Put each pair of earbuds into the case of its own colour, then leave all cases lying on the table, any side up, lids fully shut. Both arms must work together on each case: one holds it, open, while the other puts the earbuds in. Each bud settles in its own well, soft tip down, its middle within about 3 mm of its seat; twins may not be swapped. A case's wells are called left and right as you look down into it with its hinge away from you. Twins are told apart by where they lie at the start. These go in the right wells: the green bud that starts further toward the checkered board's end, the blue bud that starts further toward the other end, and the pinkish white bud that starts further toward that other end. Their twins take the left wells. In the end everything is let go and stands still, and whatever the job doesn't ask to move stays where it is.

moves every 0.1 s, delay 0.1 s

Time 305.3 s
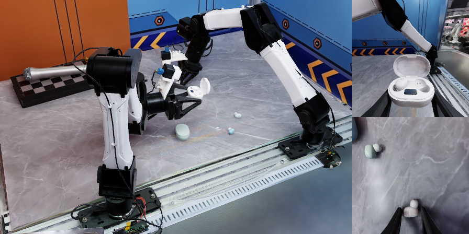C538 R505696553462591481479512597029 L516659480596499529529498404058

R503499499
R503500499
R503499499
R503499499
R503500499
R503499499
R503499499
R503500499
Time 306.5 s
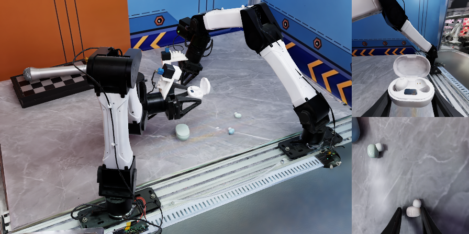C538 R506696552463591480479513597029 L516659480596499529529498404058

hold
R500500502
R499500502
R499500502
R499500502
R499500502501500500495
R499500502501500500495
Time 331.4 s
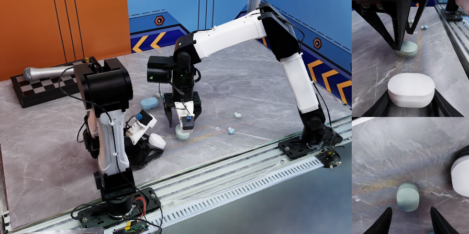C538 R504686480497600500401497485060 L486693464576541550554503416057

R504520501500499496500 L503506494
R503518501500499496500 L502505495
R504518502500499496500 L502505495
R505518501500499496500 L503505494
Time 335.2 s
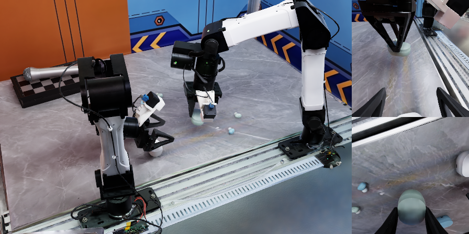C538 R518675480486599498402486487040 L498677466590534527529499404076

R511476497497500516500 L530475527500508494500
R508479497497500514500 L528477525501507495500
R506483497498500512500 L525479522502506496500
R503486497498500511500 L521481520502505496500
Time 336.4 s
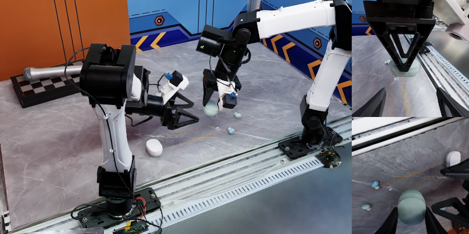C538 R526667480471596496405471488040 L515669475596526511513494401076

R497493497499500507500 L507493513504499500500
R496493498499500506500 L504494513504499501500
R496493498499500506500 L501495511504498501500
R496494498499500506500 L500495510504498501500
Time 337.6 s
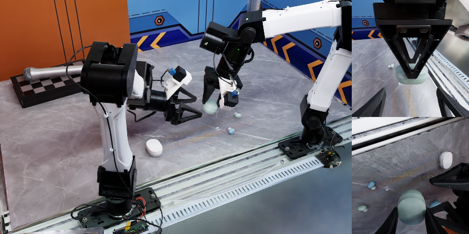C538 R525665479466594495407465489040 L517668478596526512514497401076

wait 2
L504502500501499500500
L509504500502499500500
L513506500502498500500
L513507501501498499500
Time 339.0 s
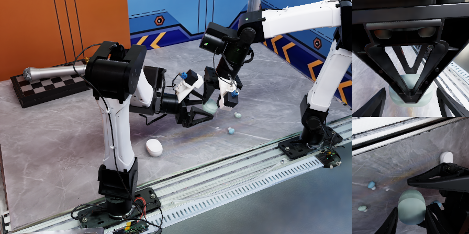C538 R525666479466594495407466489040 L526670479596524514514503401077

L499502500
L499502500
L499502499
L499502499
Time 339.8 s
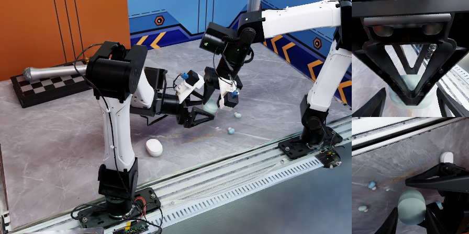C538 R526666479466594495407466489040 L526670479596524515516502401077

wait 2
L500500500500500500491
L500500500500500500491
L500500500500500500482
L500500500500500500482
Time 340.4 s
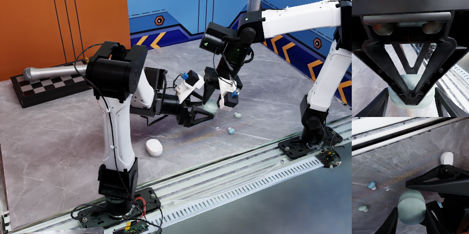C538 R526666479466594495407466489040 L526670479596524515516501401063

L500500500500500500482
L500500500500500500482
L500500500500500501491
L500500500500500500491
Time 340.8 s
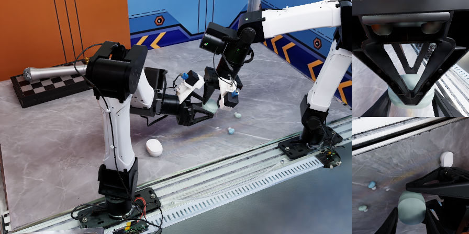C538 R526666479466594495407466489040 L526670479596524515516501401058

R500497499500500504500 L499499500500500499491
R501495499499500507500 L498497501500499498490
R501492500498500513500 L499494501501500495490
R502488500498499519500 L500491500501500493490
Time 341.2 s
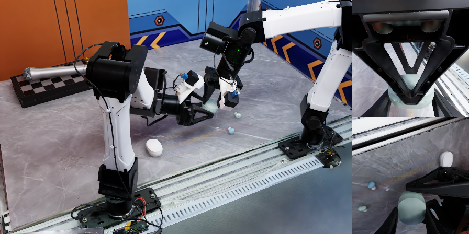C538 R526665479463593494408462488040 L526670479596523516516501401058

R502486499497500522500 L500490500502501491490
R501485499497500522500 L499489500502501490490
R500486499497499522500 L499489499502501490490
R499486499497499522500 L498489499501501490490
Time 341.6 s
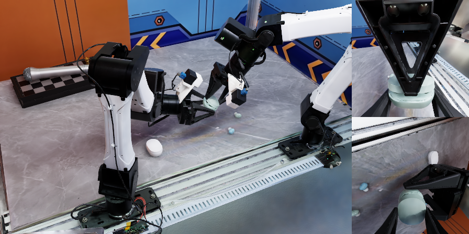C538 R527662480445583492418444490040 L527668479598514516516501401058

R499485498497499523500 L498488499502501490490
R499484498497499524500 L498486499502501490490
R499483498497498524500 L499486498502501490490
R498483498496498524500 L499485497502502490490
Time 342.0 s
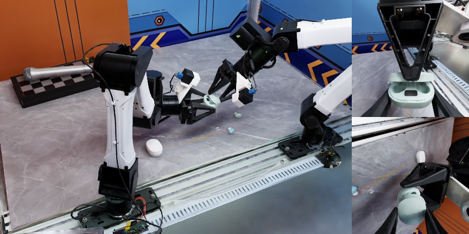C538 R528658480428569490431428492040 L527665479599505516516501401058

R497487498497498518500 L499489497502502492490
R496491497498498512500 L499491497501502495490
R496493497499499507500 L499493496501502497490
R496494497500499506500 L499494496
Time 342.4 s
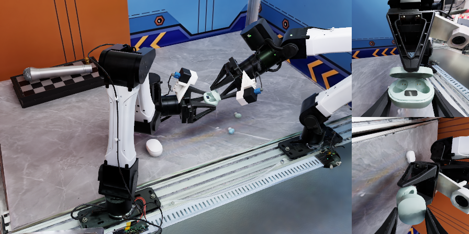C538 R529656480421561489440421493040 L527663479599500516516500401058

R496495497500499505500 L499495497
R496496498500499505500 L499496497
R497497498500499504500 L500497497
R498498499 L501498497
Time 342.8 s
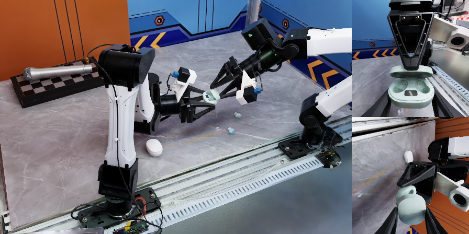C538 R528655480420558489442419494040 L526663479599499516516501401058

R498499498 L501499498
hold
hold
L502499499
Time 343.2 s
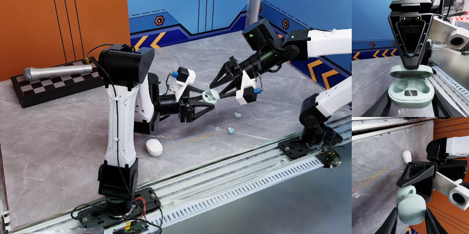C538 R528655480419557489443418494040 L526663479599498516516501401058

L501499499
L501499499
L501499499
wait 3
R500500499500499500517
R500499500500500500517
R500500501500501500511
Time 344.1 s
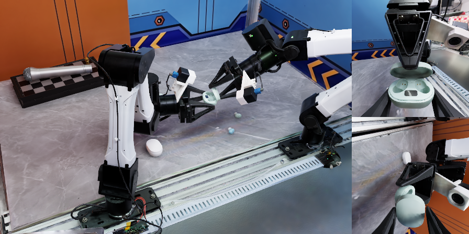C538 R527655479418556487444417493055 L527662477599498512512501401058

R502501502 L498500506500496500490
R502502503 L498500506500496500490
R502502503 L498500506500496500490
R508498504 L498501505500497500490
R514494504 L499501505500497500490
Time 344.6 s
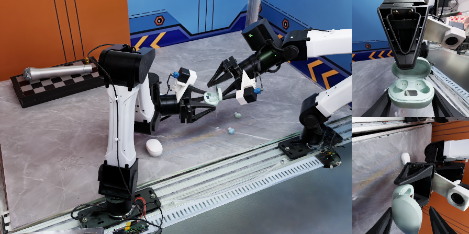C538 R527655479418556487445417492056 L527662477599498512512502401058

R521489506499503498500 L497501504499497500490
R527486508498504498500 L496502504
R522490510494509497495 L493505502499498501490
R515494510491513496495 L491507501499498502490
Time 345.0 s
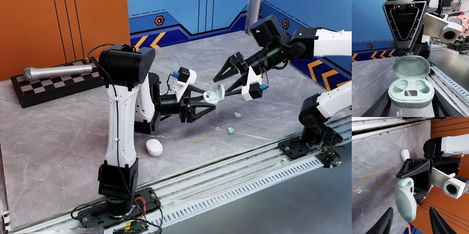C538 R533651482417555492446416495055 L527662478599498514514502401058

R508501510487517496493 L488510499498498502490
R504503514485522496493 L488512497497498502490
R503504518485525497493 L488511495497499502490
R502506521485527497493 L488511494498499502490
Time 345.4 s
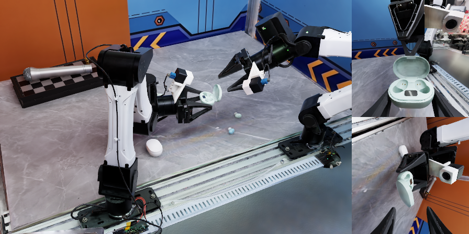C538 R535650485417555498445418514045 L524664480598499518518501402058

R501508521485528498493 L488510494498499502490
R501510521485528499493 L489510492
R501510520485529500493 L490508492498500502490
R501510521486529500494 L490507492
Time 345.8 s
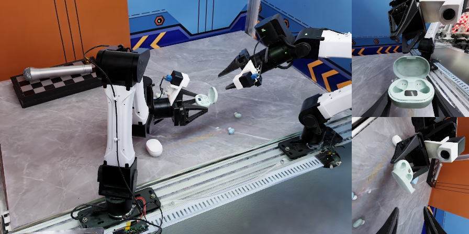C538 R534653489418557510450422537035 L521666479598501521521500402058

R500510520486529501500 L490505492
R500510521486530501500 L490503492499500501490
R501511520487530501500 L491501491
R502513519487531501500 L491500491
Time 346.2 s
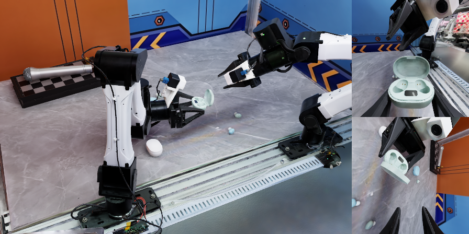C538 R534655493422558522463427557032 L518668479597502522522498403058

R504514518487531501500 L491499492499501501490
R505514518488531502500 L491500492
R506513517488532502500 L492500491499500501490
R507514516489532503500 L492501491
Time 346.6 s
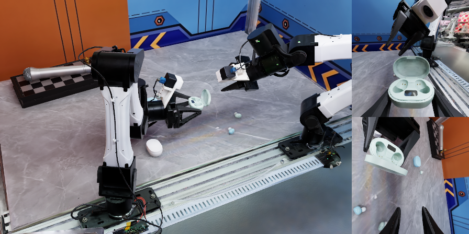C538 R534659495428561533479436574032 L516667479597503524524499403058

R508514515489532503500 L492502491498500501490
R510514514489532503500 L491501492
R511513513490532504500 L491501492
R513513512490532504500 L492501491499501500490
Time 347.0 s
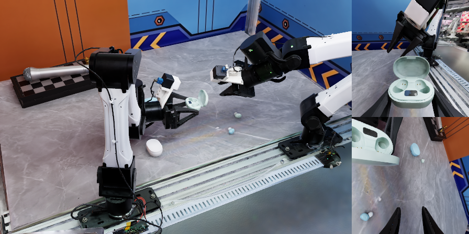C538 R535664497437565543500445583032 L513667478596504526526498403058

R515515511491533503500 L492502490498501500490
R517516511491533502500 L492501490
R519515510491533502500 L492500491499501500490
R519512511492533504500 L492500491499500500490
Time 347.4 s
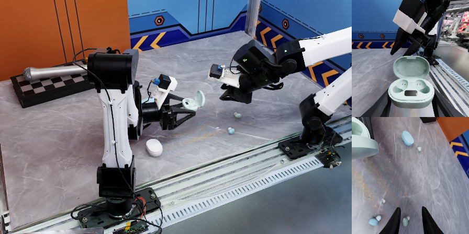C538 R537670497448569551524454586032 L511667478596504528528497404058

R519508510493532505500 L492502490
R518506509493532505500 L492502490
R517505508493532505500 L492502491499501500490
R517504508494532506500 L492502491
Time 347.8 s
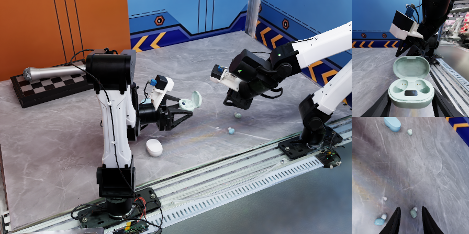C538 R542675498462573556551465579032 L508668477595505530530496405058

R517505507494532506500 L492502490499501500490
R518506506495532505500 L492502490
R518505506495532505500 L493502490498501500490
R518505505495531504500 L493501490
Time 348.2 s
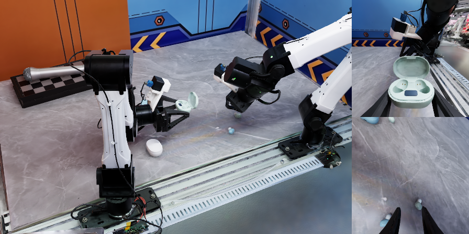C538 R545678497472577558569474567032 L506669477595505531531495405058

R519505506495531504500 L493501490
R520506506496531503500 L493502490498501500490
R520507505496531503500 L494503489
R520507503496531502500 L494502489
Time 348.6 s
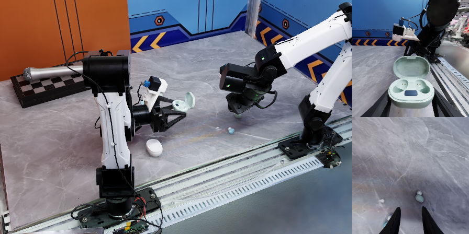C538 R548682497485580558586483547032 L504669476594506533533495406058

R519507502496530502500 L494501490498501499490
R518506501496528501500 L495501490
R516504502497523500500 L496501490
R515504504499517499500 L498500491
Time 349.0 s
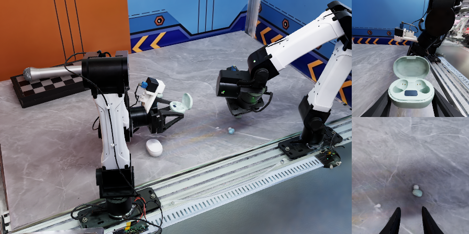C538 R550685496495583555596489525032 L502669476594506534534494406058

R513504506500512498500 L498500491
R513504507500510497500 L499500491
R513506508501508496500 L499500491
R512506508501507495500 L499500491
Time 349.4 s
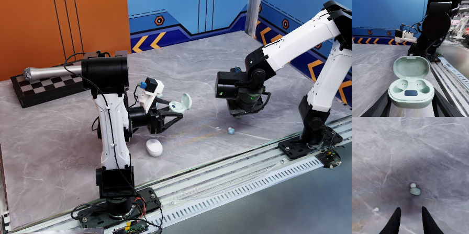C538 R551687497498584554598492517032 L502669476594506534534494406058

R512505507501505495500 L499500491
R512503506501504494500 L499500493
R512502505502503495500 L500500495
R512501504502503494500 L500500498
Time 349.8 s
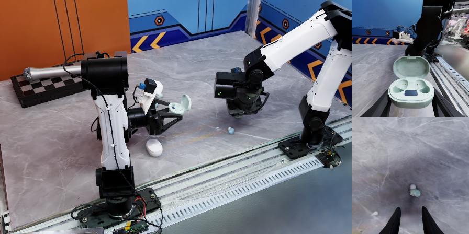C538 R551688497498584554599493514032 L502669474595505532533493406058

R513501505502502494500
R513501505502502494500
R512500504502502494500
R510500504502501495500
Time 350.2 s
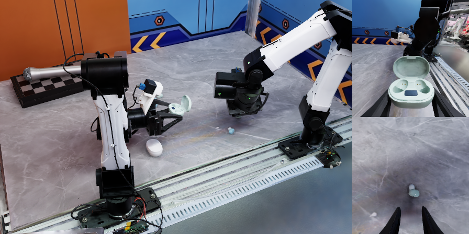C538 R552688498501585553599491513032 L502669474595505532532493406058

R507500503502501496500
R504498503
R502498502
R500499502
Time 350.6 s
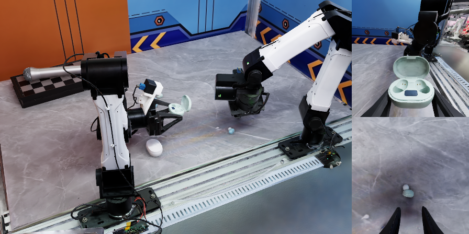C538 R554688498504584554598487512032 L502669474595505532532493406058

hold
hold
hold
hold
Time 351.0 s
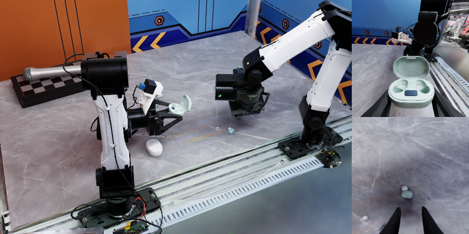C538 R554688498505583555598487511032 L502669474595505532532493406058

R497503502
R496506505
R495509508
R494511508
R494510507500497501500
R494507504500497501500
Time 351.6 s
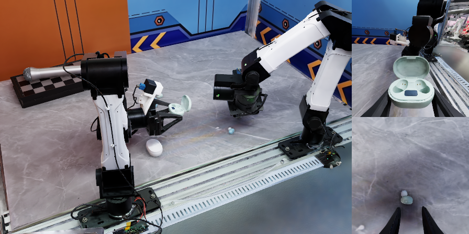C538 R554691501506583555599487509032 L502669474595505532532493406058

R494507504500497501500
R495507504500497501500
R496509505
R497508505
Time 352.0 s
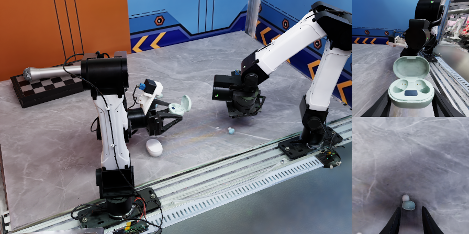C538 R554693503505583555599487510032 L502669474595505532532493406058

R496505503
R496503501
R496501500
R497501500
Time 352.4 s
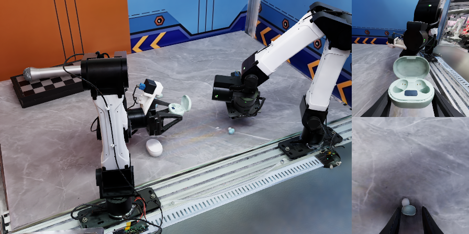C538 R553694503505583555599488510032 L502669474595505532532493406058

R498501500
R498501500
hold
hold
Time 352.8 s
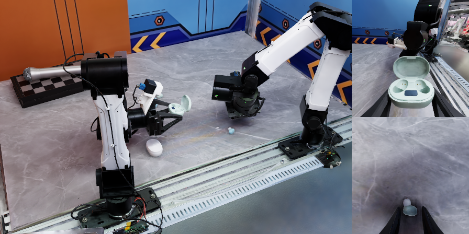C538 R553694503504583555599488512032 L502669474595505532532493406058

hold
hold
hold
R500500499499500500495
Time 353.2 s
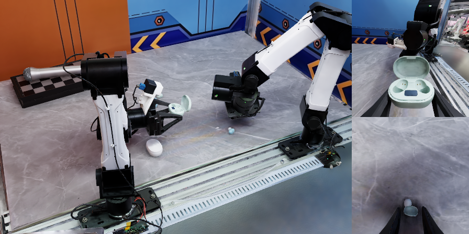C538 R553694503504583555598488512031 L502669474595505532532493406058

R500500499499500500495
R500500499499500500493
R500500499499500500493
R500500499499500500493
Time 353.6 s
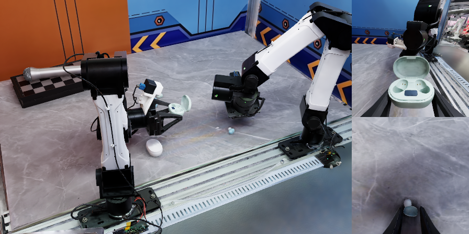C538 R553694504504583555598488512023 L502669474595505532532493406058

R500500499499500500493
R500500499499500500493
R500500499499500500493
R500500499500500500495
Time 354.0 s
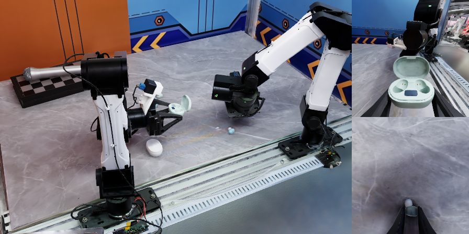C538 R553694504504583555598488512019 L502669474595505532532493406058

R500500499500500500495
R499494499499500500506 L502500499
R499487498 L503500499
R494476495493500502500 L508503497501502501490
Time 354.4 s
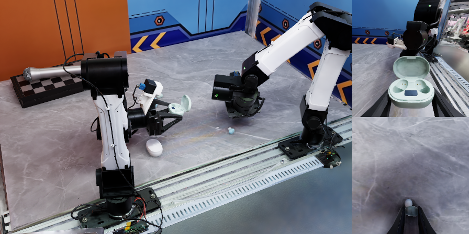C538 R553694503505584555598486512019 L502669474594505532533493406058

R487467493488500504500 L514505494501504501490
R481461490483499506500 L520508492501506501490
R482463485478498506500 L523511491501507502490
R486466481475496504500 L523513491500507502490
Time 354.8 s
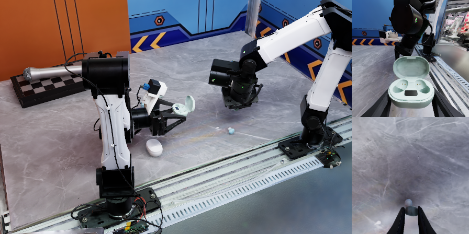C538 R547683502500590543599494513019 L506670472596506528528495404058

R487467478473495504500 L523512491501507502490
R486467476472495505500 L523512493501507502490
R485467475472495505500 L523512493502507502490
R485468474472495505500 L524512494502506502490
